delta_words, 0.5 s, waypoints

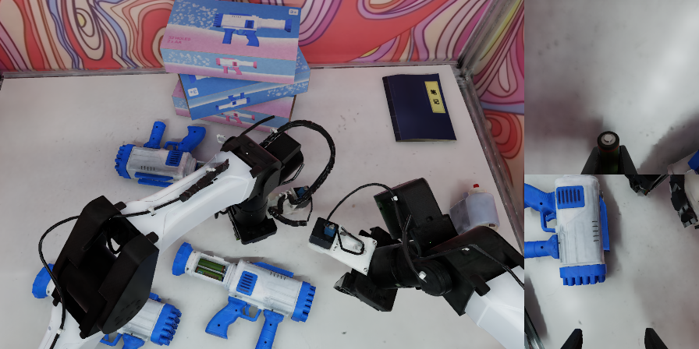R 141 657 193, -41 89 18, 40 0 92, 45. L -14 769 306, -4 100 -3, 38 -2 -92, 13. Camera 795, 1 87 49, 100 -2 0

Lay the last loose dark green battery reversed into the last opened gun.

R right 0 tipaway 0 close 1 L left 61 up 70 near 23 tipaway 1 cw 9 tipright 1 close 13
